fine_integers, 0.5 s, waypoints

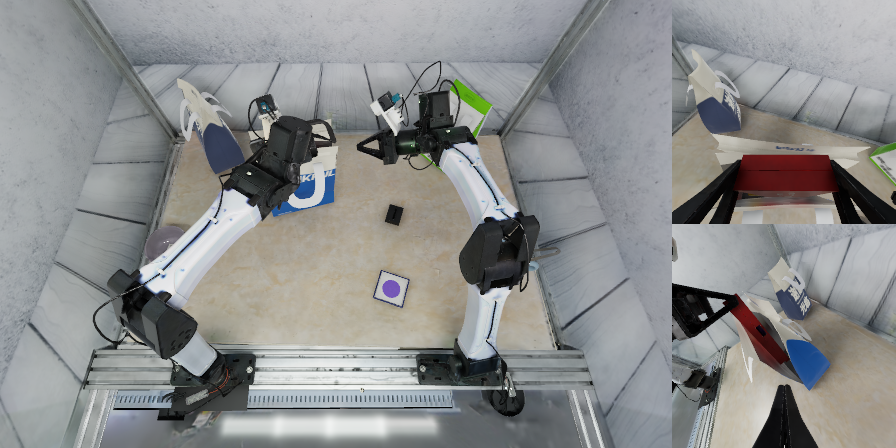R 494 -64 249, 17 92 -35, 81 -33 -48, 0. L 474 116 307, 89 13 -43, 21 -96 17, 82. Camera 0 0 850, 43 0 -90, 0 -100 0
49393,-6443,24911,-18334,-8319,-8051,0,47442,11631,30741,26001,4255,16658,8206

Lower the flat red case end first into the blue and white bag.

49393,-6443,24904,-18335,-8327,-8049,0,47702,11258,29001,27518,3562,17119,4100
